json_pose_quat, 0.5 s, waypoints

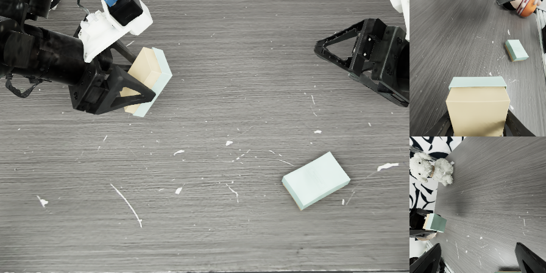R 291 -175 154, 50 67 -55, 11 -68 -73, 91. L 278 90 122, 12 -80 -59, -94 -29 20, 50. Camera -122 14 733, 46 -2 -89, 0 -100 2
{"right": {"position": [0.291, -0.175, 0.154], "rotation": [0.398, -0.878, 0.056, -0.259], "gripper": 0.091}, "left": {"position": [0.278, 0.090, 0.122], "rotation": [0.337, 0.743, -0.492, 0.303], "gripper": 0.050}}

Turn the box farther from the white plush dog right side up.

{"right": {"position": [0.266, -0.111, 0.170], "rotation": [0.574, -0.808, 0.027, -0.127]}, "left": {"position": [0.256, 0.029, 0.167], "rotation": [0.466, 0.561, -0.505, 0.462], "gripper": 0.047}}
